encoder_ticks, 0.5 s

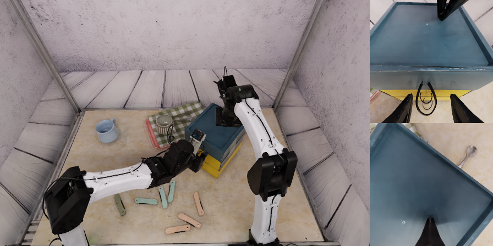R joints 14 112 121 -79 6 16, 431 -227 237, 35 -4 -94, -8 -100 1, 0. L joints -57 104 72 2 -14 -9, 330 -116 192, 68 -57 -47, -64 -77 1, 48. Camera -133 -57 890, 66 0 -75, -1 -100 -1
2204,3326,3424,1152,2119,2227,0,1405,3232,2871,2074,1890,1944,48

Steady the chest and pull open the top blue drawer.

2203,3310,3369,1193,2120,2226,0,1415,3263,2899,2071,1889,1947,44
